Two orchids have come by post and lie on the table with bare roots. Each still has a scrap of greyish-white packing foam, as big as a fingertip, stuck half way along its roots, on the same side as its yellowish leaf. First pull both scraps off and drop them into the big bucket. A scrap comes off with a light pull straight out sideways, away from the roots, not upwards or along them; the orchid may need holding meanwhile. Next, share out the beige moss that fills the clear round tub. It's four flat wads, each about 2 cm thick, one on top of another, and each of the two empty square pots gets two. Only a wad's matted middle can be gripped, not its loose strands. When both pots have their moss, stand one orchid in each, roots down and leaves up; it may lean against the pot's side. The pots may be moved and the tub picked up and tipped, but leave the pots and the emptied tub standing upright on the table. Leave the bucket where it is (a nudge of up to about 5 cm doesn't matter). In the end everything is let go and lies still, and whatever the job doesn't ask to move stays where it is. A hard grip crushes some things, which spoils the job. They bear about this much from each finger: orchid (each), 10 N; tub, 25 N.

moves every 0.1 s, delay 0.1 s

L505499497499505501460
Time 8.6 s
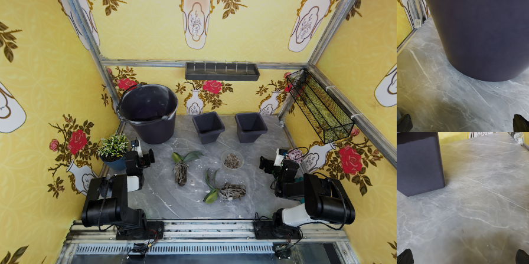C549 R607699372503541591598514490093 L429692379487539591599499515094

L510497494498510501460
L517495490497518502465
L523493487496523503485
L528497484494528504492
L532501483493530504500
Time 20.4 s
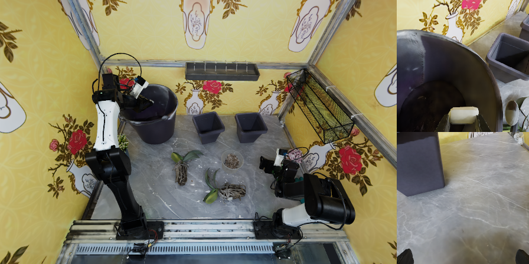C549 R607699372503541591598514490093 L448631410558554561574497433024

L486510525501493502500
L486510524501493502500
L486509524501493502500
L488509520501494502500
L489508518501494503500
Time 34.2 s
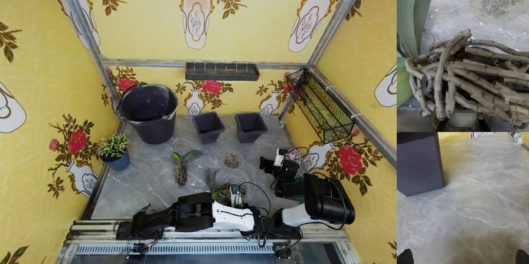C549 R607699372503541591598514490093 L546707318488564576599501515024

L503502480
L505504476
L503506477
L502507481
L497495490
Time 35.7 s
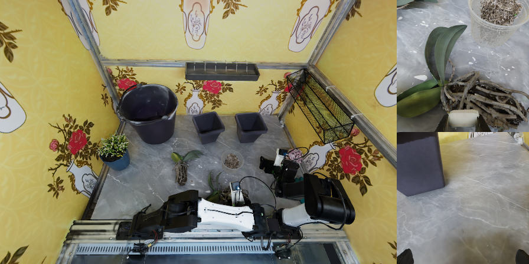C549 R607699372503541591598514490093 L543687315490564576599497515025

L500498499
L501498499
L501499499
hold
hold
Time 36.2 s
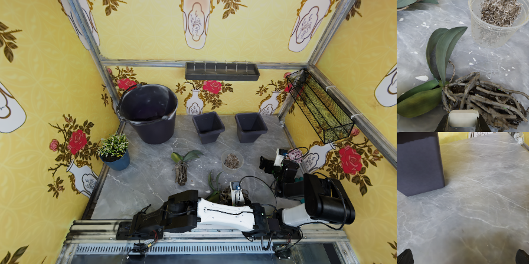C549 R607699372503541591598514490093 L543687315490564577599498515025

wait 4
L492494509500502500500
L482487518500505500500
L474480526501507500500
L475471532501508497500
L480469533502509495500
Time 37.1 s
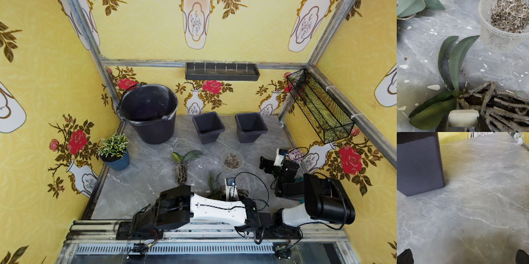C549 R607699372503541591598514490093 L536685319489564576599502512025

L489479523502508496500
L490483522502508497500
L488483524502509498500
L480480529502509498500
L486480524502507497500
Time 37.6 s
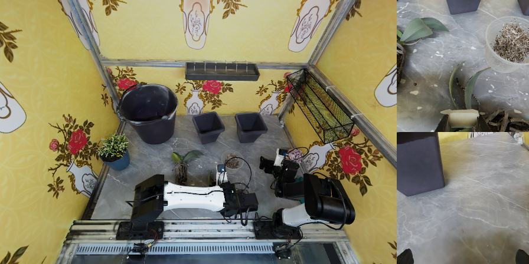C549 R607699372503541591598514490093 L527677330496563577600500505025

L489479523502508496500
L488482523502509498500
L481482526501510499500
L487483521501508497500
R496497500497499499471 L490482520501510496500
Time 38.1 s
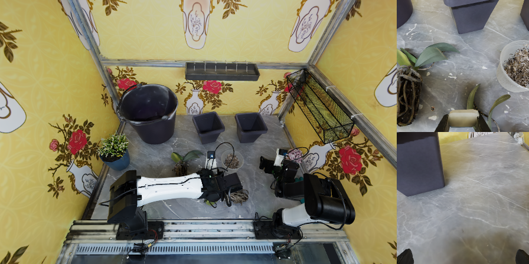C549 R607699372503541591598514490093 L517668340500561579600501499025

R492493499495498498471 L491484521500511496500
R488489500493496498485 L485483526500512497500
R490490501494497498500 L491483521500510496500
R488494498489496497500 L494482520501512496500
R484497495484495496500 L493482521501513496500
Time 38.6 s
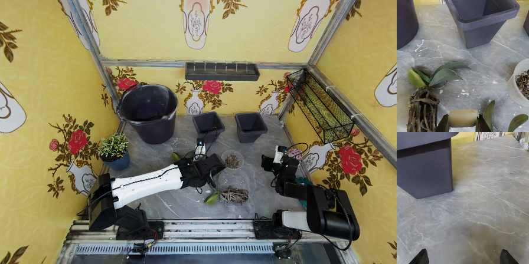C549 R604695373501544590599513493065 L508661350505561579600501493025

R480491495483494495500 L487481526501513496500
R486494495486496496500 L492482520501511495500
R487499491483496496500 L496480520502512495500
R485501489481496496500 L495480522502514495500
R481492491481494495500 L490474527503514494500
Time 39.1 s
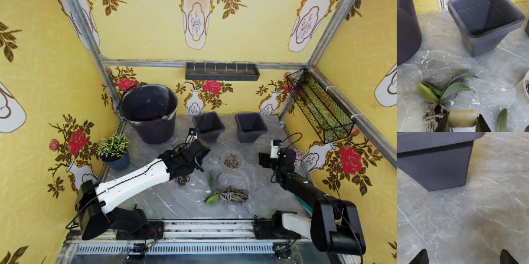C549 R598690373497557582600509498065 L499657358509563577599503486025

R485491493487495496500 L495473522504512493500
R486494491486496495500 L499469521506514493500
R485497489484496495500 L499465524506515492500
R480492491483494494500 L492461530507515492500
R486494493486496495500 L497464524508513492500
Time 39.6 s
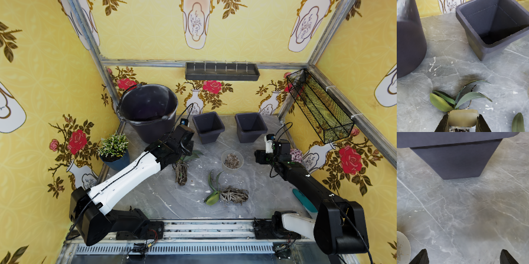C549 R590685373493569572600505504065 L489653368514565575598502479025

R487498490485496495500 L499465523508514493500
R486501488483496495500 L498467524507515494500
R481498490482494494500 L492462531507515494500
R486497491486496495500 L496470525507513495500
R486499490485496495500 L498475523506515496500
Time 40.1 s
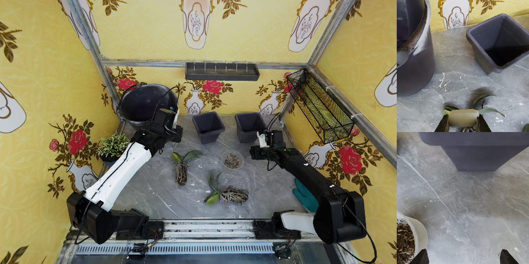C549 R583682373491580560599502512065 L480643378521562576596500474025

R486501488484496495500 L495477524505516496500
R480499490483495495500 L489471531506516496500
R485500490486496496500 L493474525507514496500
R486501488485496495500 L496478523507515496500
R485503488484496495500 L493480525506516497500
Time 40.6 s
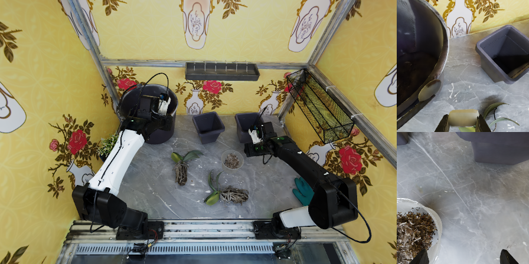C549 R576680372491588546598500519065 L472637388527562574594499466025

R480502489483495494500 L487478533507516496500
R485502489486497496500 L491480527507514497500
R486503487485497495500 L492484524507515497500
R485504486484496495500 L491485525507516497500
R479504488483495494500 L485484532508516496500
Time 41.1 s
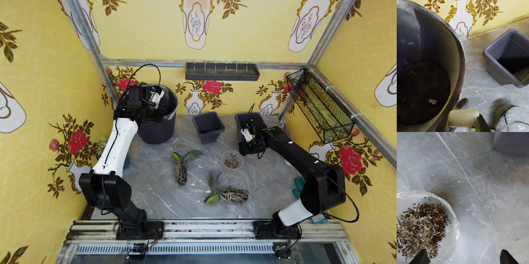C549 R568681371492594532597499525065 L463635397534562571591498458025

R484505487486496495500 L488488526508513497500
R485507486485496495500 L490492525507514497500
R486507485485496495500 L492492524508515497500
R483506488485496495500 L490489527509515497500
R485506486485496496500 L488493524508512497500
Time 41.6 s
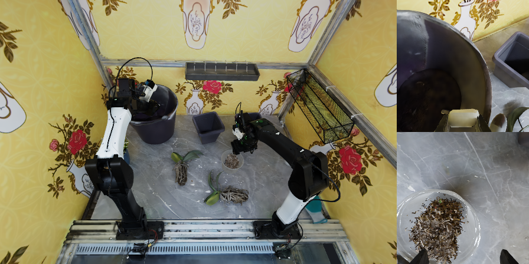C549 R560682371495598518595499532065 L454635408541561568587497450025

R491504486488498496500 L496492517507511497500
R494503486489498497500 L500491514508511497500
R494503486490498497500 L501489513508510497500
R493503488490498497500 L499490513508509497500
R494504488491498498500 L498491513507508497500
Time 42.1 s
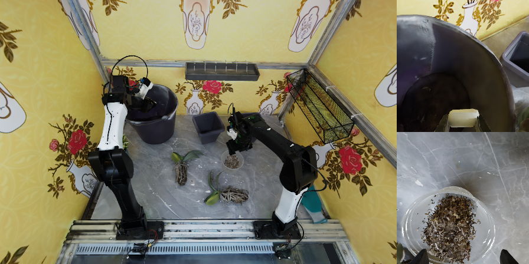C549 R556684371498600509594499535065 L449636414545560566584497446025

R495504488491499498500 L499492512507508497500
R495503488492499498500 L500492512507508497500
R494502490492499498500 L500492511507508497500
R494502489492498498500 L499492512507508497500
R496502489493499498500 L501492510507507497500
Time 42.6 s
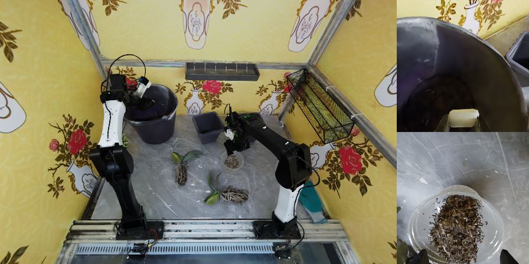C549 R554685370498600505593500537065 L447637417547560565582497443025

R499502489494499498500 L503491508507506497500
R500501489494500498500 L505491505506506497516
R500501490495500498500 L506490505507506497516
R500501491495500499500 L506490506507506497509
R500501492496500499500 L505490506507506497500
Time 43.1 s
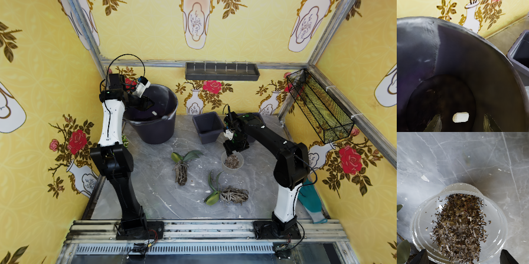C549 R553685369499600502593500537065 L446637417548560565582497442040

R500500494497500499500 L504491507507505497500
R500500497 L502492506506503498500
L502494505504502499500
L501497503
hold
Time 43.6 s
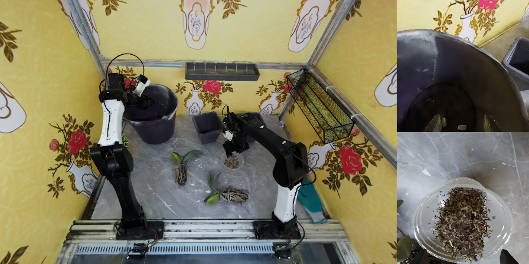C549 R553685368500600499593500538065 L447634419552554566579498439040

hold
hold
hold
hold
hold
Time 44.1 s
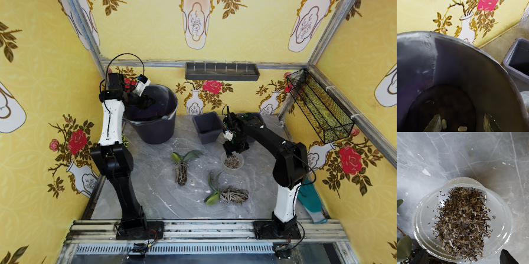C549 R553685368500600499593500538065 L447634419553554566579498438040

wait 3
R500510498
R501519496
R501526495
R500526496
R498515501503500502500
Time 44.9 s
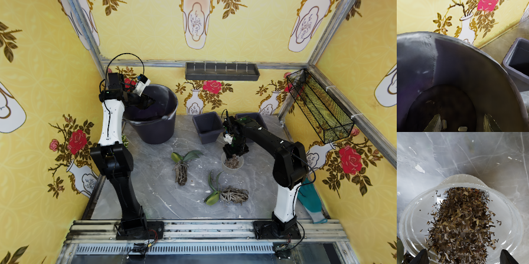C549 R554691366501600496593500537065 L447634419553554566579498438040

R497513502504500502500
R497512502503500502500
R498512501
R498507501
R499507500
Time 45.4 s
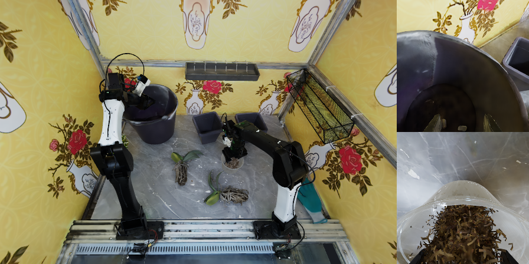C549 R554697366501600498593500537065 L447634419553554566579498438040

R499509499
R500511498
R500511498
R499511499
R499509498
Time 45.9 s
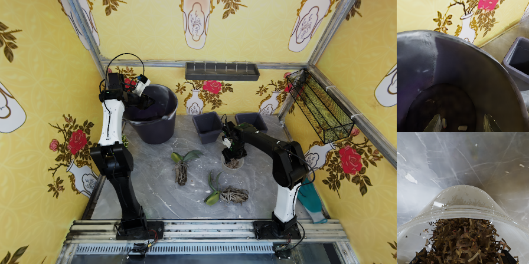C549 R553699367500600499593500537065 L447634419552554566579498439040

R500507498
R500506497500500500495
R500505497500500500495
R500505497499500500494
R500504497499499500494
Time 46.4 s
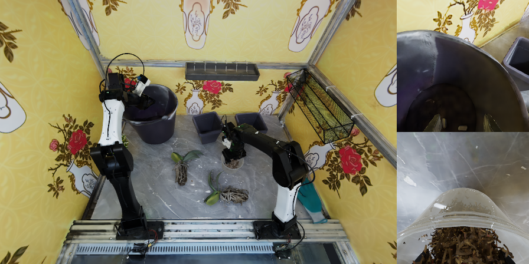C549 R553700367500600499593500537060 L447634419552554566579498439040

R500503497499499500494
R500502498500500500494
R500501499500500500494
R500500500500500500494
R500499501500500500494
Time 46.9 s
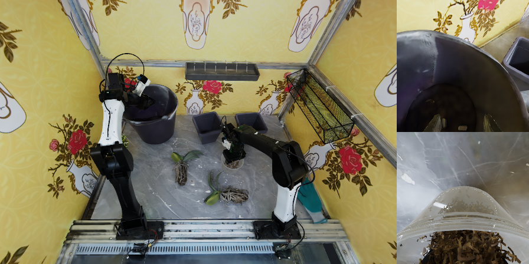C549 R553701366500600499593501537049 L447634419552554566579498439040

R500499501500500500494
R500499500500500500494
R500499500500500500494
R500499500500500500494
R500499501500500500494
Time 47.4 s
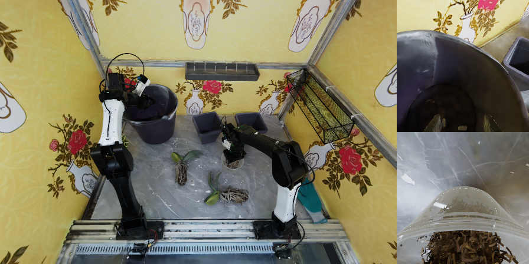C549 R553701366500600499593501537039 L447634419552554566579498439040

R500499501500500500494
R500499501500500500494
R500499500500500500495
R500499501500500500495
R500499501501500500507
hold
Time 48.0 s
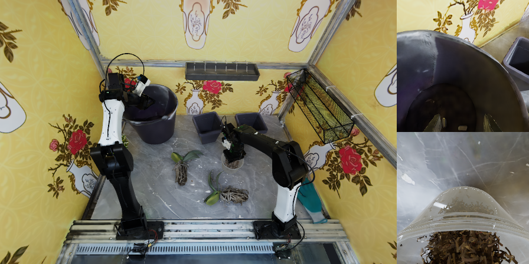C549 R553701366500600499593501537037 L447634419552554566579498439040

hold
hold
R500486500
R500473500
R499453502
R500439500
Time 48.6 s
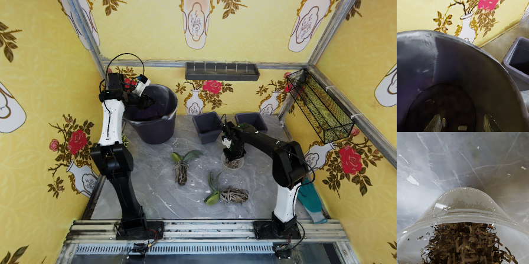C549 R553698367499600500593501537037 L447634419552554566579498439040

R498435504502500501500
R496439505504501501500
R492449512509501503500
R487460519512502504500
R481470528515503505500
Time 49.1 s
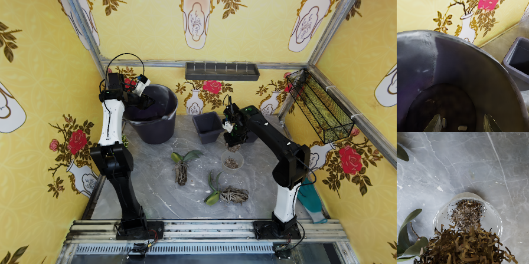C549 R548672374493599512593502537037 L447634419552554566579498439040

R477473537518503506500
R475480542519504506500
R475484546519504506500
R477488543517504505500
R476493545517503505500
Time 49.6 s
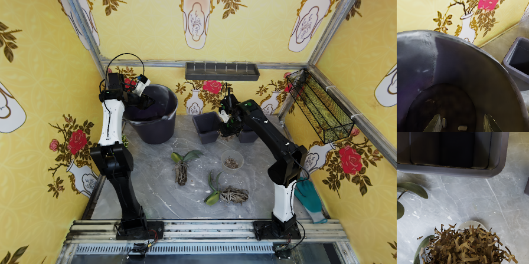C549 R540663386486594531593502536037 L447634419552554566579498439040

R475496546517503505500
R473497547517503505500
R473498549517504506500
R474499546517504506500
R478498541515504505500
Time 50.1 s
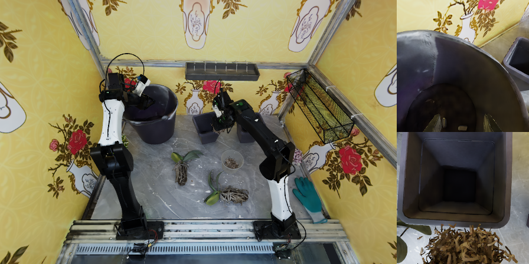C549 R532664400483588544594500534037 L447634419552554566579498439040

R481496536514503505500
R485493530512503504500
R487493525511502504500
R488493523510502503500
R489494522510502503500
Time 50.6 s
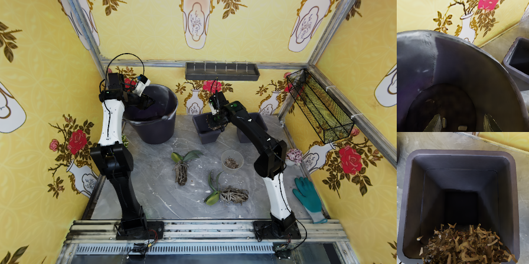C549 R527666409482583552594500533037 L447634419552554566579498439040

R489495521509502503500
R490495519508502503500
R490495519508502503500
R491495518508502503500
R492495516508502503500
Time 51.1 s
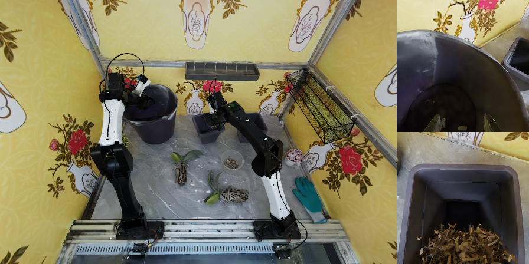C549 R524667413481581556595500532037 L447634419552554566579498439040

R493494514507502502500
R494494512506502502500
R495495511505502502500
R496496510505502502500
R497495509505502502500
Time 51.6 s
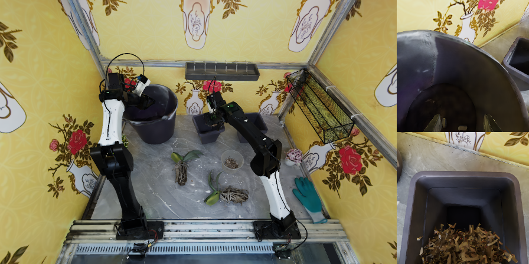C549 R523667415481579558595500532037 L447634419552554566579498439040

R497495509505502502500
R497496508504501501500
R498499505
R499501503
R499500501
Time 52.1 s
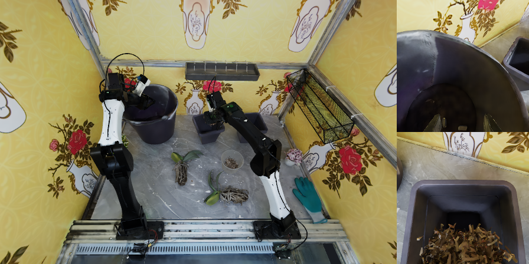C549 R523665417480577561595500531037 L447634419552554566579498439040

hold
hold
hold
R500502499
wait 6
R499513504
R498524509498500500500
R496537514
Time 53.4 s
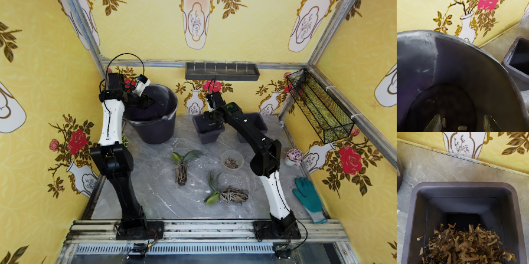C549 R522666418481576561595500531037 L447634419552554566579498439040

R495542518498500500500
R496540519498500500500
R496535520
R496528519500500502500
R495518518502500503500
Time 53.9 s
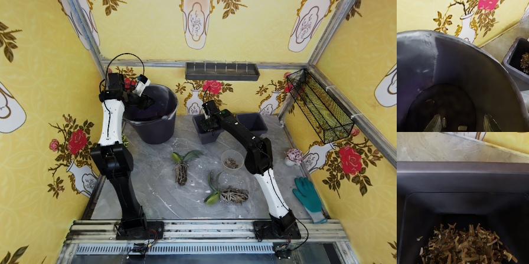C549 R520686421483581556595498531037 L447634419552554566579498439040

R497511518502500503500
R499503515503500503500
R500500514503500503500
R501499513502500503500
R501501512502500503500
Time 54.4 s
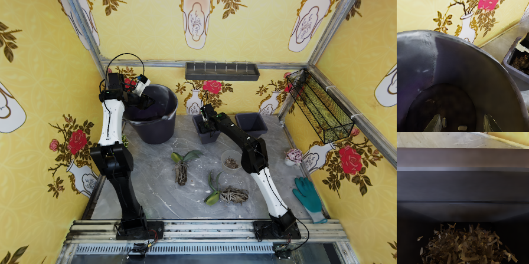C549 R518693425483581556595498531037 L447634419552554566579498439040

R501503511
R503504509
R502504510500500502500
R502505510
R503504509
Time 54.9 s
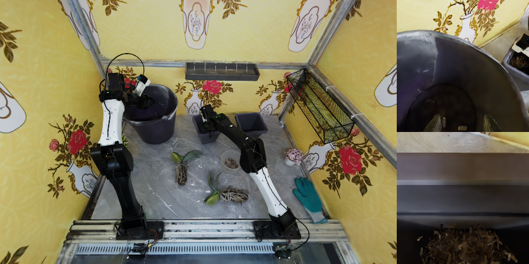C549 R517696427482580557595499531037 L447634419552554566579498439040

R505501505
R505496504
R505494504501500501519
R505494504501500501519
R505494504500500501511
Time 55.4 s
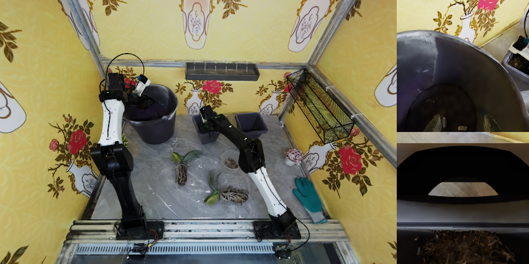C549 R517698428482581556595499531049 L447634419552554566579498439040

R504494504
R503494503
hold
R500505497
R500505496
